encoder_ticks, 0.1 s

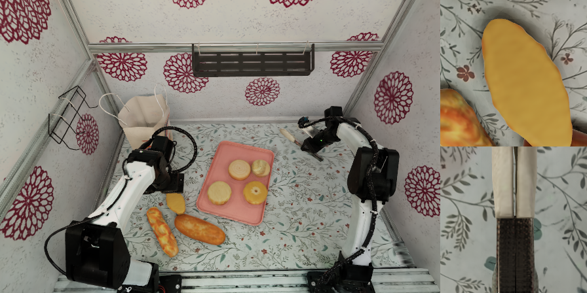R joints -7 129 107 -51 -20 -39, 511 -303 88, 35 31 -88, 60 -80 -4, 19. L joints -10 82 68 -64 -3 -12, 280 261 154, 22 1 -98, 2 -100 -1, 86. Camera -136 78 881, 64 -1 -77, -2 -100 -1
1973,3514,3265,1470,1816,1599,19,1935,2985,2817,1316,2012,1910,86

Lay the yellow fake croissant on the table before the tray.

2013,3492,3285,1469,1781,1561,14,1935,2985,2817,1317,2012,1910,86
